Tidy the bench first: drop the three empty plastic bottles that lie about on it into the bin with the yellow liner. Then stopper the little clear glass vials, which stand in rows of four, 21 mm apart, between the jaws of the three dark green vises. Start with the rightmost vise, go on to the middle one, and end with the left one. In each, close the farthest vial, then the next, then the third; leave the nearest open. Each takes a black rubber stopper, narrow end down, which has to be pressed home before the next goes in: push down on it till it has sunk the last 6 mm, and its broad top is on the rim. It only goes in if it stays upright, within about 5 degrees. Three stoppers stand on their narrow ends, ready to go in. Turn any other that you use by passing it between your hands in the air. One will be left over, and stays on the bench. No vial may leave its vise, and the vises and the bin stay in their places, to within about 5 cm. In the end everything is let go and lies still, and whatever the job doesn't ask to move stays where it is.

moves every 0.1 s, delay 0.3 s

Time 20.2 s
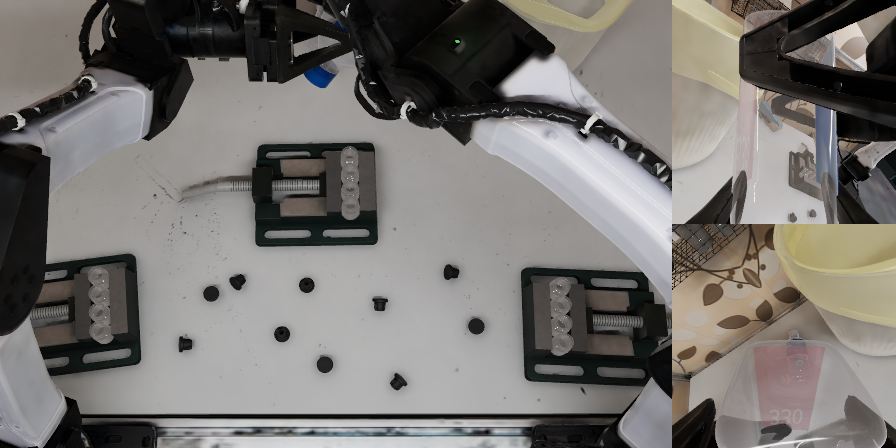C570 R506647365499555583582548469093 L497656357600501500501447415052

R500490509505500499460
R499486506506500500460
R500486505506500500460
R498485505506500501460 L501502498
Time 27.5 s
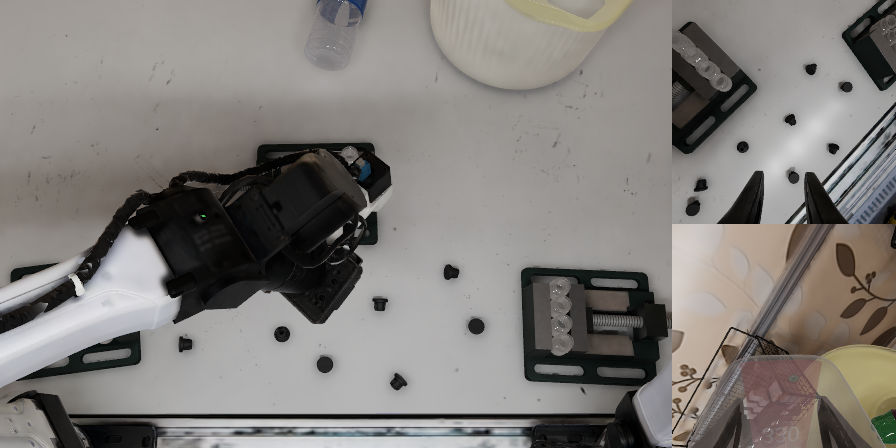C570 R563613398513525596553580472052 L495684304536591519573485434028

R498490507507498503490 L489505490498492511500
R495492506505498503490 L492505489499493510500
R496494505504498503490 L492505487499494510500
R496493504504499503490 L491504488499494510500
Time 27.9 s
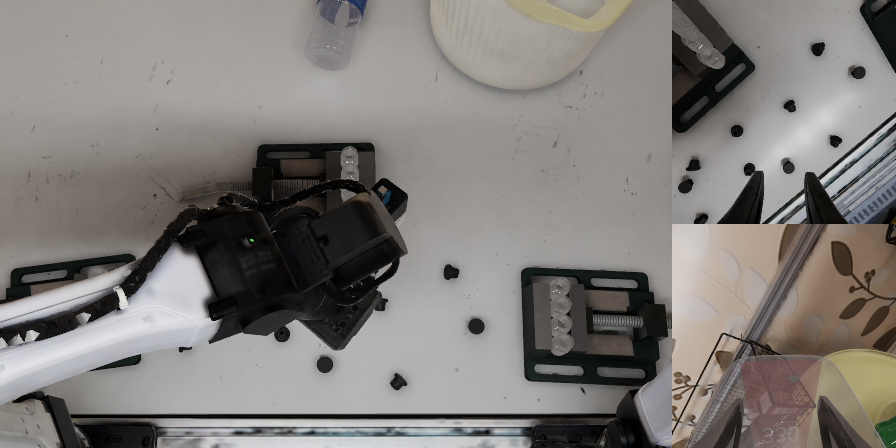C570 R565614400514523596551582473052 L496687298525595519578492437028

R497494504504499502490 L491503490499494509500
R498496504503499501490 L491503491499495509500
R498499503 L490503491499495509500
R499502502500500500540 L491502493499496507500
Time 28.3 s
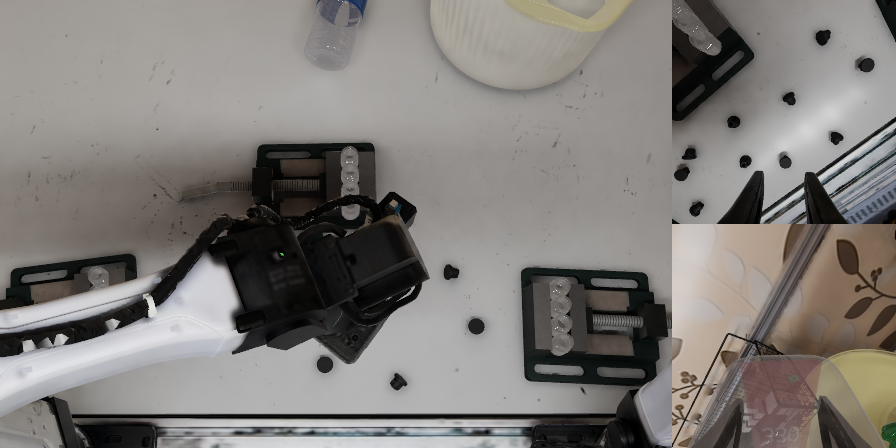C570 R565613400513521597550583476052 L497688296520596519579496439028

R499503502499500500540 L490501495499497506500
R500504502499500500534 L489500497499497505500
R500505502 L490499497500497505500
R500504501 L490499498500498505500
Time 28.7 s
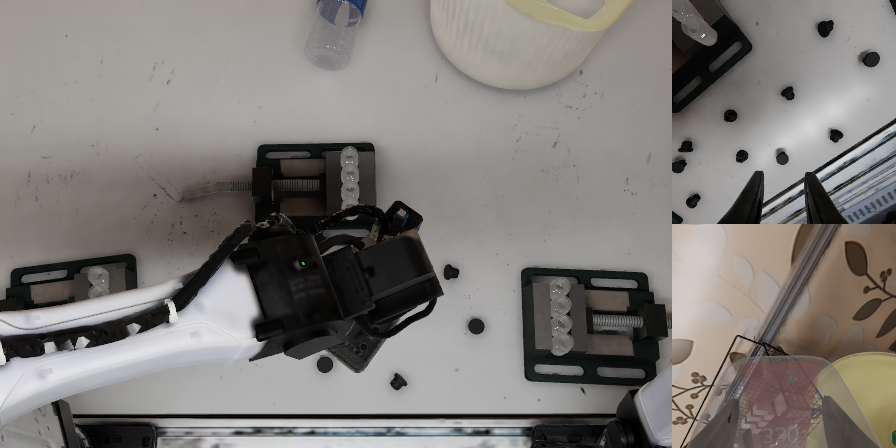C570 R565611401512518598549584479090 L497689294516597519580498440028

R500504501 L491499498500498505500
R500503500 L492500498500498504500
R500503500 L494501498500499503500
R500502500 L496501498
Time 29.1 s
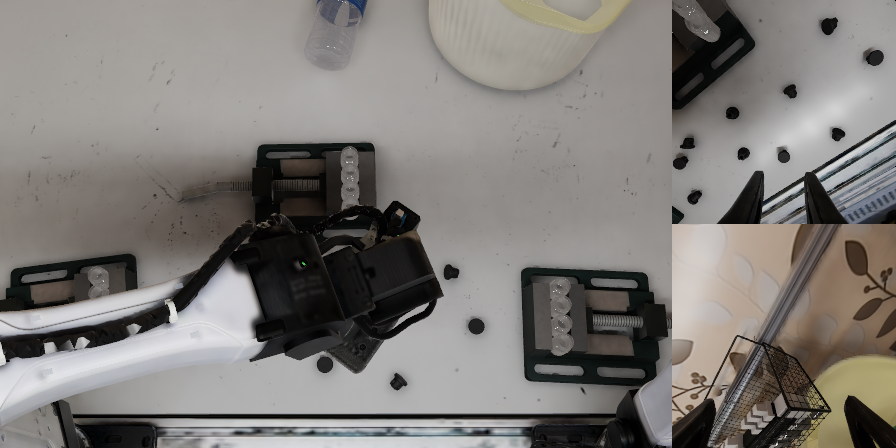C570 R565612401512518598549584478092 L496689294514597519581500441028

R500502500 L498500499
R500502500
R500502500
hold
